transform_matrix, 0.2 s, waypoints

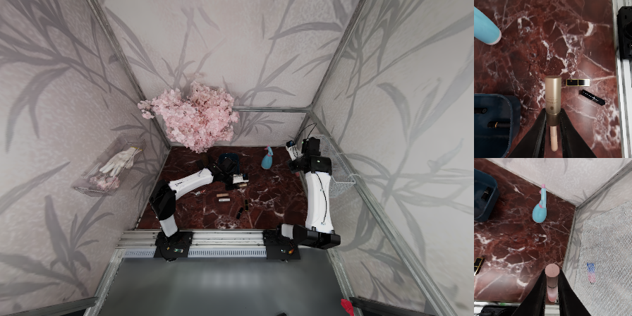R 298 -352 339, 61 -10 -78, 25 -91 32, 17. L 263 -57 149, 6 -56 -83, -100 -4 -5, 19. Camera -131 -36 899, 64 -2 -77, -1 -100 2
right matrix: 0.749 0.255 0.612 0.298 0.395 -0.913 -0.103 -0.352 0.532 0.318 -0.784 0.339; gripper: 0.017
left matrix: 0.005 -0.998 0.060 0.263 -0.830 -0.037 -0.557 -0.057 0.558 -0.047 -0.828 0.149; gripper: 0.019

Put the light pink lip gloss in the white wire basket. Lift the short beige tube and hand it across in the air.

right matrix: 0.648 0.135 0.750 0.299 0.374 -0.914 -0.158 -0.395 0.664 0.383 -0.642 0.406; gripper: 0.010
left matrix: -0.034 -0.999 0.038 0.266 -0.725 -0.002 -0.689 -0.118 0.688 -0.051 -0.724 0.205; gripper: 0.005
